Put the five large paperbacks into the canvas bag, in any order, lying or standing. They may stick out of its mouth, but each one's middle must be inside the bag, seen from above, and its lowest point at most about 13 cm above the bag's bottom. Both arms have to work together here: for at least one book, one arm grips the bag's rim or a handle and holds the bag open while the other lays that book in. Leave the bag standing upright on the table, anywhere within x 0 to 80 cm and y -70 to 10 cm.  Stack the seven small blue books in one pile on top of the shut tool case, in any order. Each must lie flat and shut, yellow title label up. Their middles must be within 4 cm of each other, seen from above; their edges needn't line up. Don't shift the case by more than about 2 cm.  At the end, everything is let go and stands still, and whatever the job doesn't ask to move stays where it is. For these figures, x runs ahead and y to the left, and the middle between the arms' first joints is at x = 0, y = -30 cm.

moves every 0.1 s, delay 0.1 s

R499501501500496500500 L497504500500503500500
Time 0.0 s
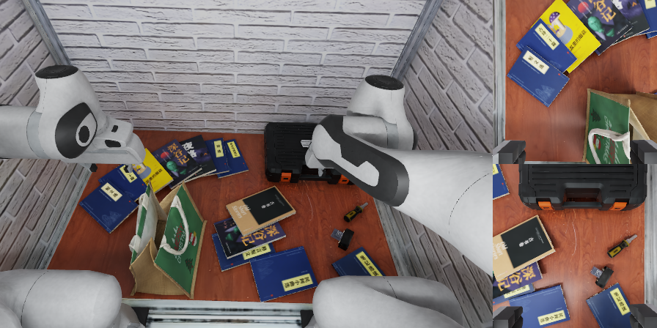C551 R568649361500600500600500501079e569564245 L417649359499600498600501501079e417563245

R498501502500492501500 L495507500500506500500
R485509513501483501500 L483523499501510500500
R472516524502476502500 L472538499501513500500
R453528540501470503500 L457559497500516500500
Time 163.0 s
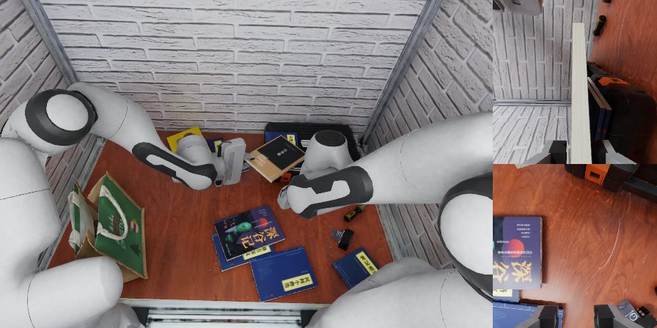C551 R554687360501600499592500539026e578558278 L514693409594512532490599491027e406599347

L502507500503501497540
L501507499503501498523
L501508498503501498512
L501508498
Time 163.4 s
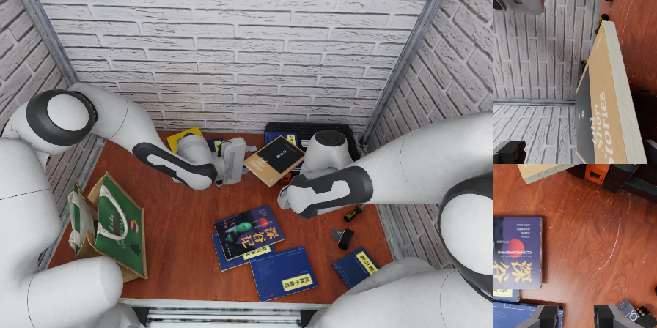C551 R554687360501600499592500539026e578558278 L514692409594510532492599492079e406600348

L500508498
L500505499
hold
hold
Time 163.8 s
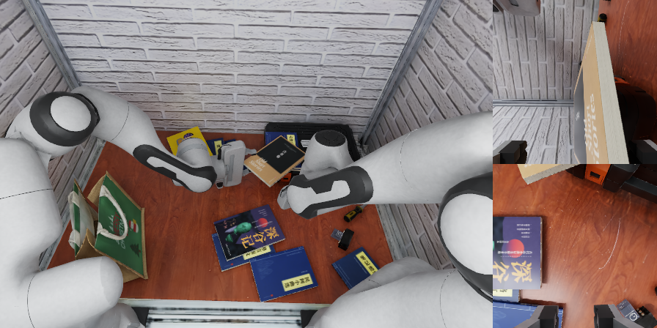C551 R554687360501600499592500539026e578558278 L515695409594509532493600494077e405602349

L500498500
L500498500
L500498499
L500498499
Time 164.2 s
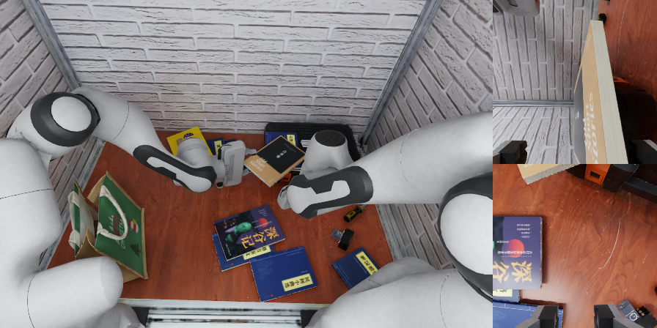C551 R554687360501600499592500539026e578558278 L515695409595508532493600495077e405602349

L500498499
L500498499
L500498499
L499498499
R500500500500500500514 L494497497
R500500500500500500514 L488496495
R500500500500500500535 L476494492
R500500500500500500527 L465493488
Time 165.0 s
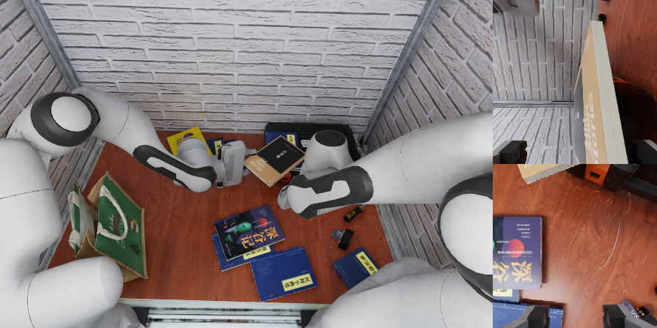C551 R554687360501600499592500539039e578558278 L515695409595508531493600495077e405602349

R500500500500500500528 L458483481499500500480
R500500500500500500512 L455473474499500500480
R500500500500500500508 L460464470499500500469
L466460468499501501487
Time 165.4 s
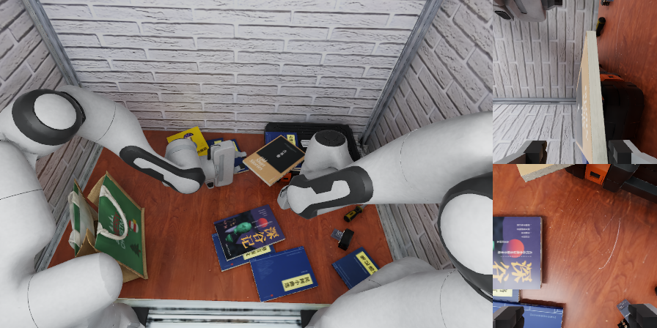C551 R554687360501600499592500539077e578558278 L505692407594507532494600495046e399598345

L475466472499501502481
L481474476498501503500
L488484482498501502500
L492491487
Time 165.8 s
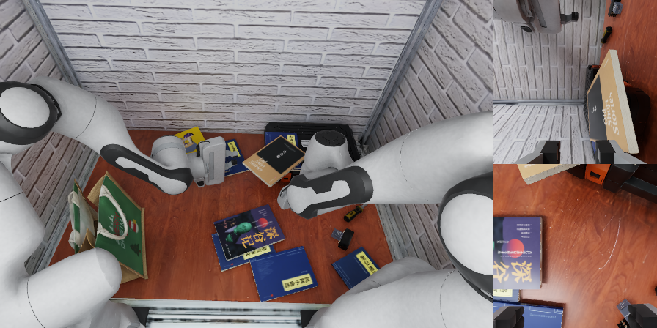C551 R554687360501600499592500539077e578558278 L499683402595507531494600495025e396588338

L494496490
L494498492
L494498493
L494497495
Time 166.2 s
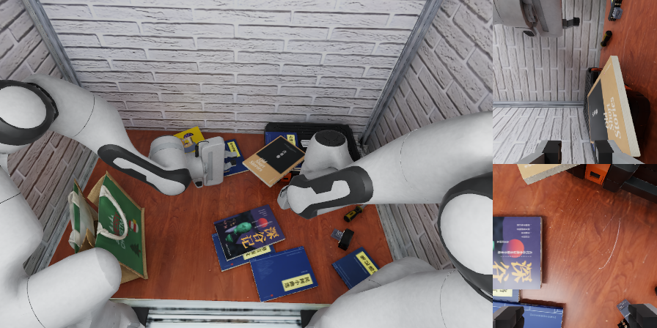C551 R554687360501600499592500539077e578558278 L498682400595508531494600494024e397586336

L495497497
L497497498
L500498499
hold
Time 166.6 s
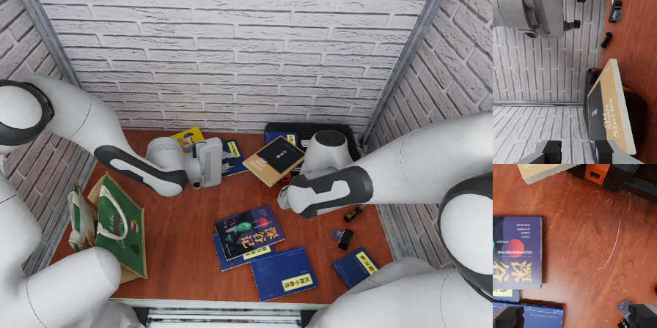C551 R554687360501600499592500539077e578558278 L497682399595508531494600494024e396585334

L502499501
L501500502
L501501502
L501501502501499500500e501501501
L502502500502500501500e501501501
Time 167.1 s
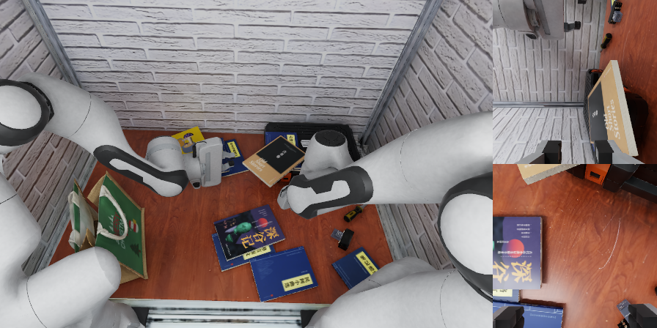C551 R554687360501600499592500539077e578558278 L497681398595508531493600494024e396584334

L503503498505502503500e502501502
L504504495509504505500e503501502
L505506492513507507500e504501502
L506508488517510509500e506500502
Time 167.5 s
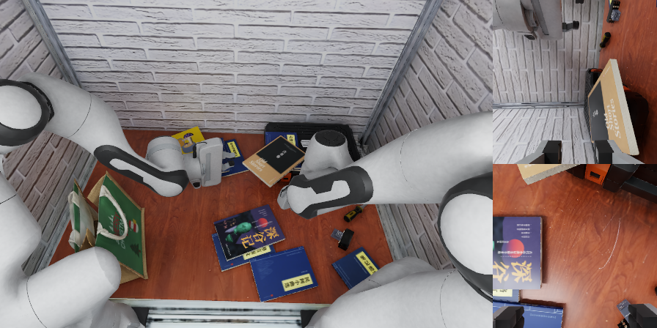C551 R554687360501600499592500539077e578558278 L497681398595508531492600498024e396584334

L506511485520513511500e507500502
L506513483523515512500e508500502
L505515482526517513500e509499502
L505517481529519514500e510499502
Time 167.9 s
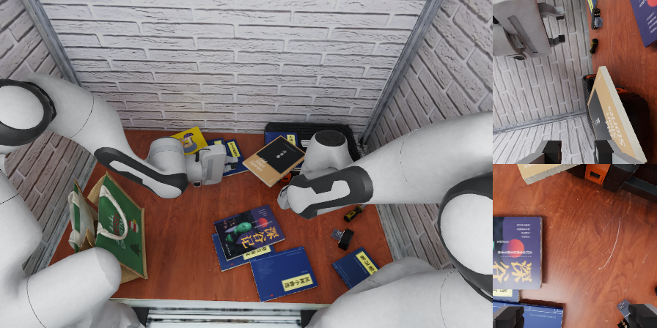C551 R554687360501600499592500539077e578558278 L499682394597510523486597517024e397584334

L504519480532520515500e511498502
L503519479535522515500e512498502
L503520479538523515500e513498501
L501521478540525514500e514497501
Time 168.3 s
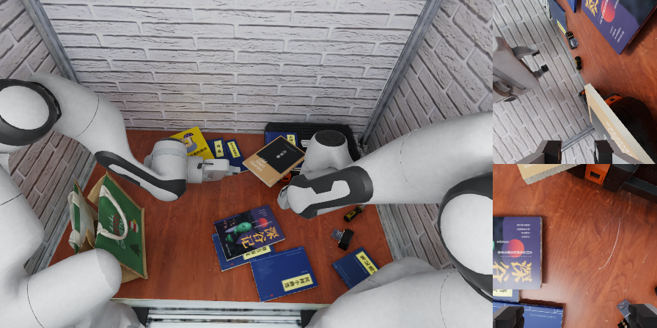C551 R554687360501600499592500539077e578558278 L501686388598517509481585549024e400584335

L500522478542527513500e515497501
L499522477543530512500e515497501
L498523478545532511500e515497501
L497523479547533509500e516497501
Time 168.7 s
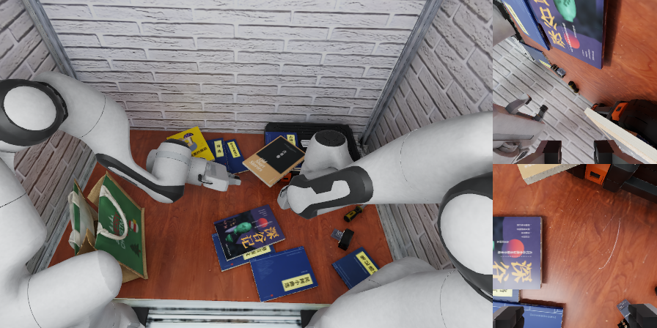C551 R554687360501600499592500539077e578558278 L502690381596527492491556582024e403583335

L495524481548535508500e516497501
L494524482549537506500e516497500
L493524483549539505500e516497500
L492523485549541503500e517497500
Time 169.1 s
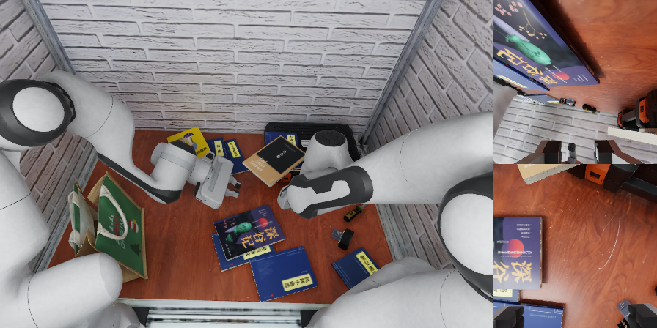C551 R554687360501600499592500539077e578558278 L502695376590538478516519597024e406582335

L491523486549543501500e517497499
L491522488549545500500e517497499
L490522491549547498500e517497499
L490521493548549497500e517497499
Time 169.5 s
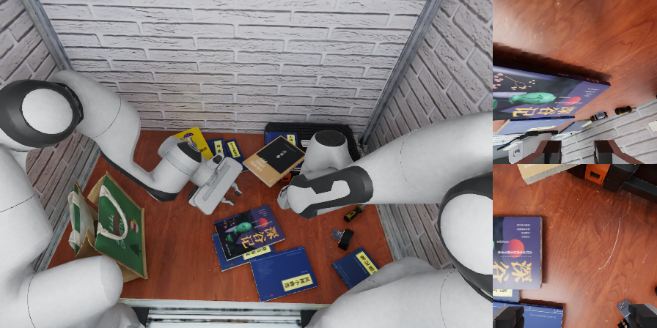C551 R554687360501600499592500539077e578558278 L500700370578552465553475581024e410582335

L490520495546550495500e517497499
L490519496544552494500e516497498
L491517498543553493500e516498498
L491516501541554493500e516498498
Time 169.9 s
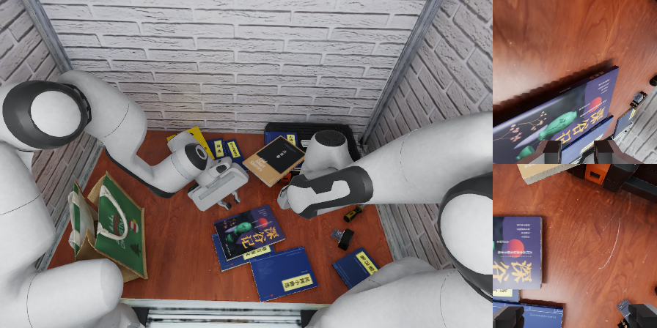C551 R554687360501600499592500539077e578558278 L497705367560567457579443521024e414581334

L492515502540555492500e516498498
L493514504538556492500e516498498
L494513505536556491500e515498498
L496512505533556492500e515498498
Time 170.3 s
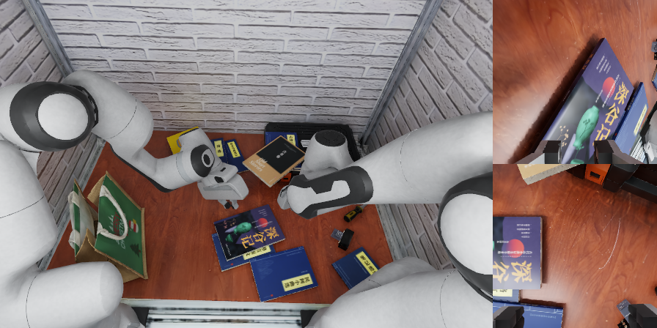C551 R554687360501600499592500539077e578558278 L496708366543579457567440456024e418580334

L497510506531556492500e514498498
L498509507529556492500e514499497
L499508507527555492500e514499497
L500507508525554493500e513499497
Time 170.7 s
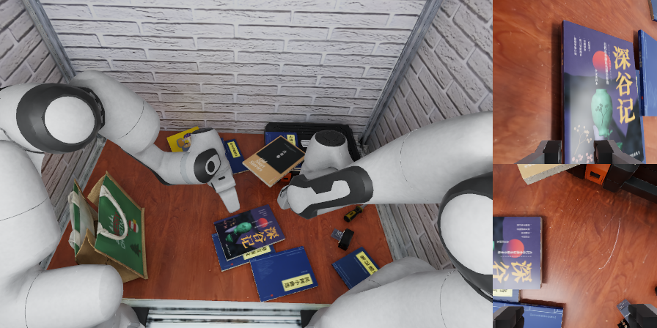C551 R554687360501600499592500539077e578558278 L495710367528588462525455414024e421579333

L501506508524553493500e513499498
L502506508522552494500e512499498
L503505508520550494500e511499498
L503505507518548495500e511500498
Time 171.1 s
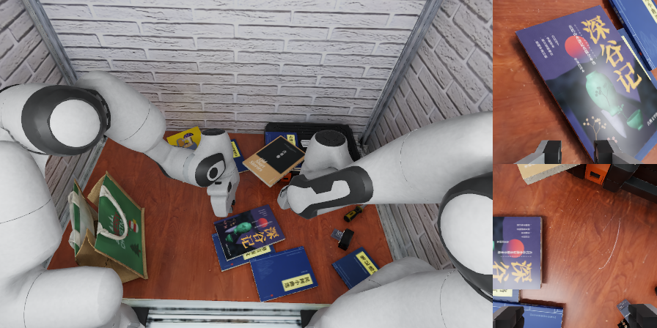C551 R554687360501600499592500539077e578558278 L495710368516594470476474406024e424578332

L504504507517545496500e510500498
L504504506516543496500e509500498
L505503506514540497500e509500498
L505503505513537497500e508500498
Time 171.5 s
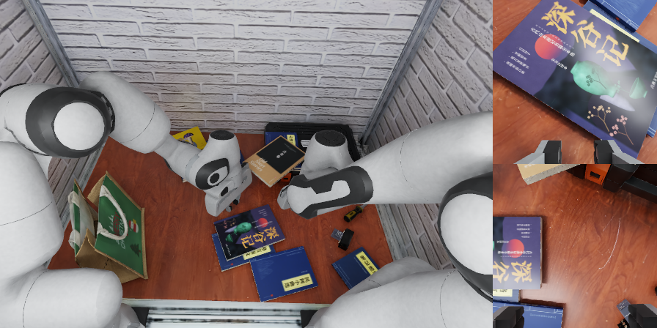C551 R554687360501600499592500539077e578558278 L496711369509597478438489423024e426578331

L504503505511534498500e508500499
L504503504510530498500e507500499
L504503504509527498500e506501499
L504503504508523498500e505501500
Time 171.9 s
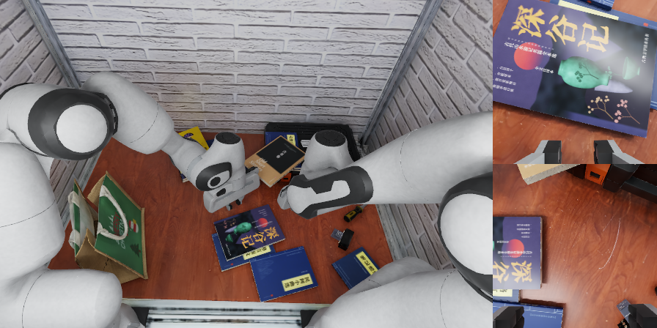C551 R554687360501600499592500539077e578558278 L497710370505599484419495442024e428577330

L503504503507518498500e504501500
L502504503505514499500e504501501
L501504503504510499500e503502501
L501504502504508499500
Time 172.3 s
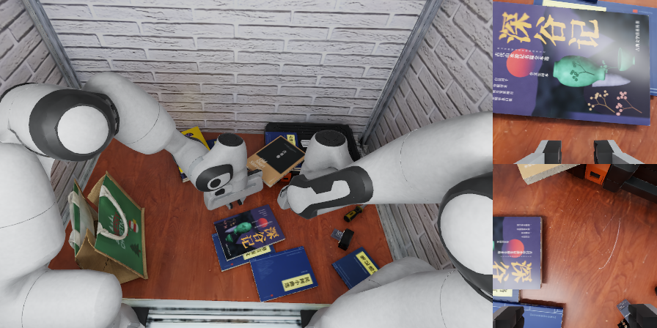C551 R554687360501600499592500539077e578558278 L498710370504599487411498455024e428577330

L501504503504506499500
L501504502503506499500
L501504501502504499500
L501503501501503499500
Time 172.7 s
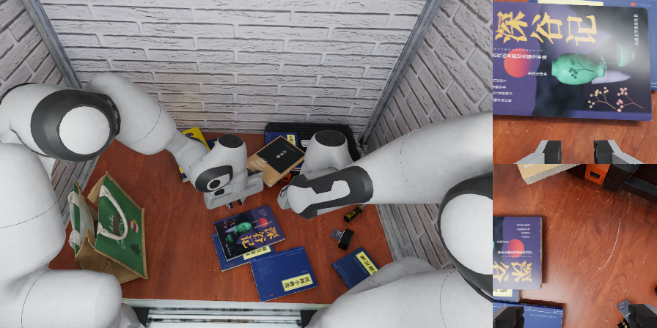C551 R554687360501600499592500539077e578558278 L498711371504599489409499459024e429577330

L501502501
hold
hold
hold
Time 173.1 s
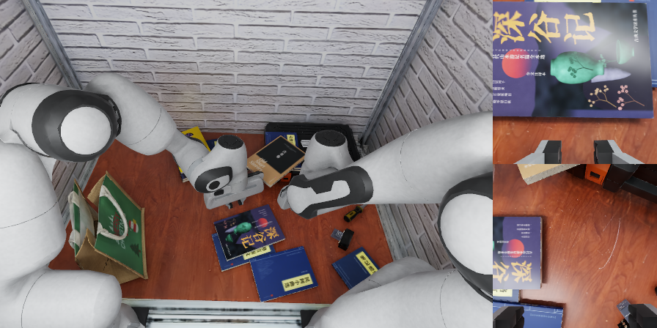C551 R554687360501600499592500539077e578558278 L498711371504599490408500461024e429577330

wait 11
R496501500501500501500e499500501
R486505499e493500506
R472511497502499503500e485499513
R455519493503499505500e475499522
R443530487504499505500e464501532
R438541480504498504500e454503542
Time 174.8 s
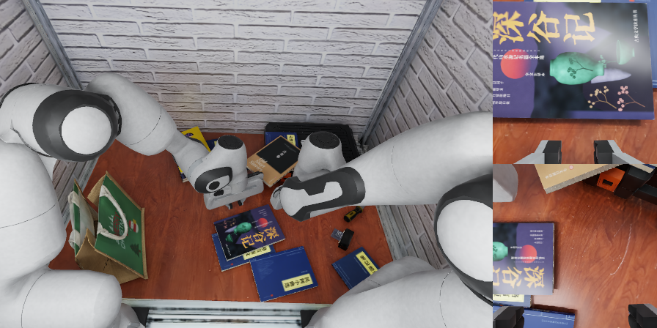C551 R546688359497600502592502539077e575558279 L498711371504599490408500461024e429578330

R439549473503499503500e446506548
R444553466503500503500e442510550
R451553461503501501500e441514549
R463550457504500500500e444517546
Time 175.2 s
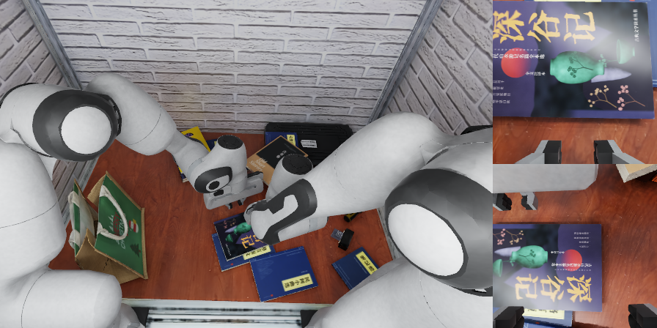C551 R526698351491599507592505540077e563559287 L498711371504599490408500461024e429578330

R474546456505501499500e448519541
R483539456505502498500e452520534
R490533459504502497500e458519528
R496525466503501497500e466517523
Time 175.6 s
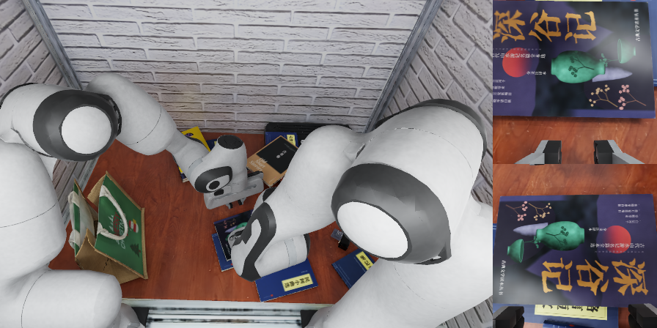C551 R516709338491599511592504539077e550562296 L498711371505599490408500461024e429578330

R501518477503500497500e476514518
R505512488502499498500e485510514
R508509495
R508506498
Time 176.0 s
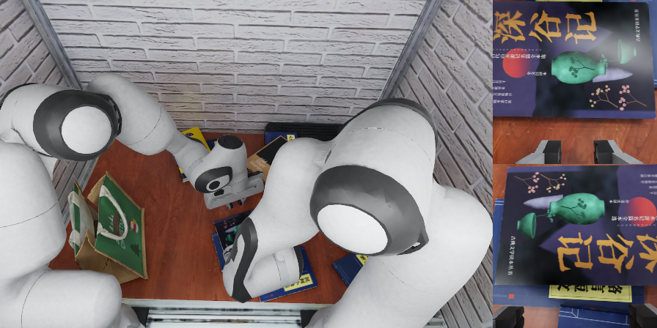C551 R514713331493599513592502539077e543565300 L498711371505599490408500461024e429578330

R507506499
R507506499
R507506499
R506506498
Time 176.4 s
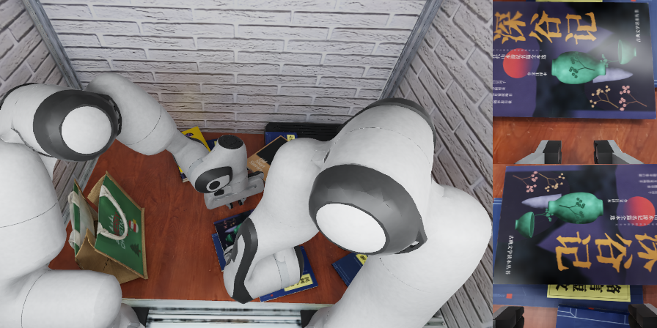C551 R515713331493599514592501539077e543565300 L498711371505599490408500461024e429578330

R504505499
R502503499
hold
hold
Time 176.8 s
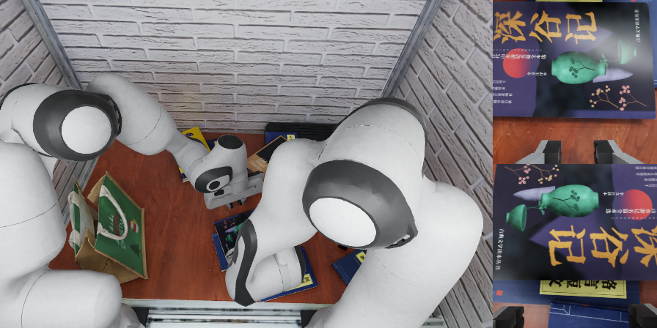C551 R517714330494599514592500539077e542566302 L498711371505599490408500461024e429578330

R498499501
R498499501
R498499501
R498499501
R499499501
R499499501
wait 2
R500501501 L499506499
R500504501 L499511499
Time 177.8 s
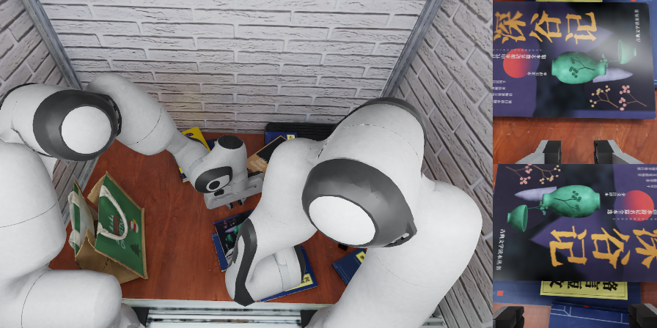C551 R516715331494599514592500539077e542567302 L498711371505599490408501461024e429578330

R500508500 L499520500
R500512500 L499527501
R500515499 L501526502
R500517498 L503523502
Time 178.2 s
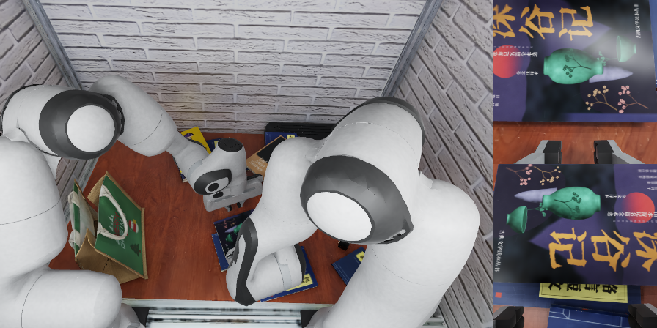C551 R516715331493599515592500540077e541567304 L497715370504599489408499461024e429580332

R499517498 L505518503
R499516498 L505513503
R498512498 L504508504503499500500
R499508498 L503505504503499500500
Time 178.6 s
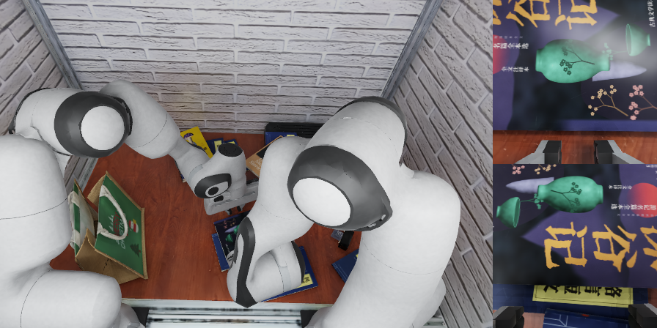C551 R517719331494599514591500541077e539570309 L497720370504599488408499461024e430583336

R499505499 L503503504503500500500
R499503499 L503502504503500499500
R499503499 L502502503503500499500
R499503498 L502502503
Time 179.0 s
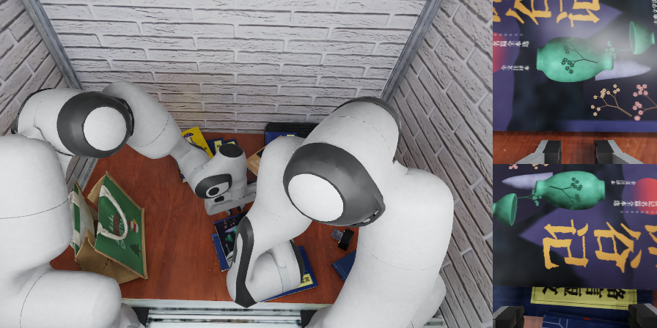C551 R516720331494599514591500541077e538571310 L498721370504599488408499461024e431584336

R499503498 L501502502
R499503498
R499502499
hold
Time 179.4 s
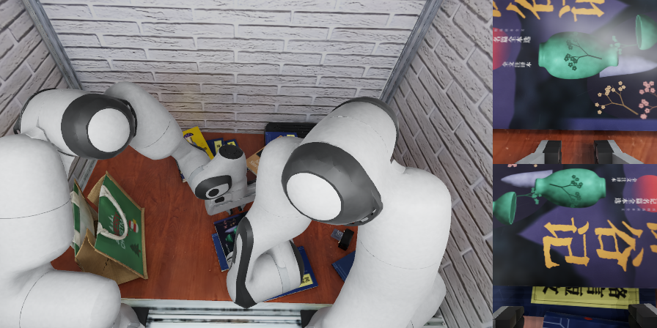C551 R516720331494599514592500540077e538572311 L498721371504599490408500461024e432584336

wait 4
R500500501 L500500499
R499501502500501499500 L500501499
R498502503 L500502499
R498504503 L500503499
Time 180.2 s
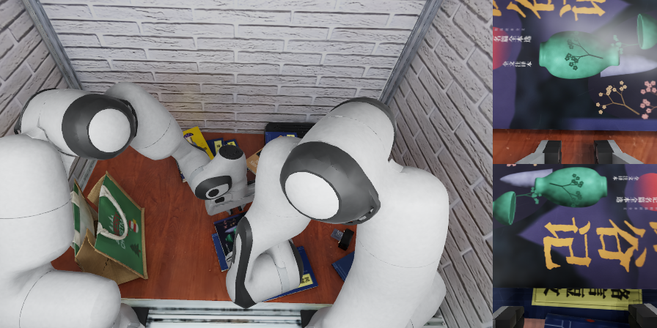C551 R516720331493599514592501539077e538572312 L498721371504599490408500461024e432584336

R498505503 L500503499500501500500
R499506503500502499500 L500504498
R500506502 L501504498
R501506502 L501504498
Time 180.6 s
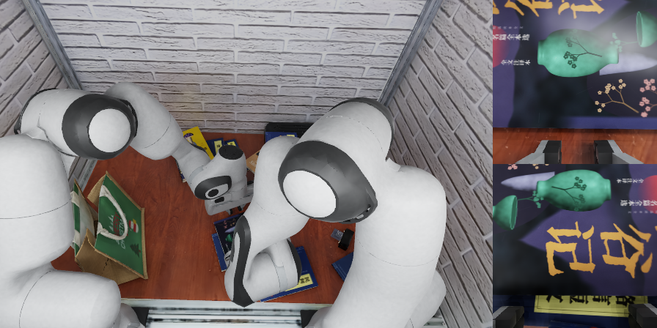C551 R515721331493599514592501539077e537573312 L498721371504599491408500461024e432584336

R501506502 L501503498
R502506502 L501503498
R502504502 L501503498
R502503502 L501502499
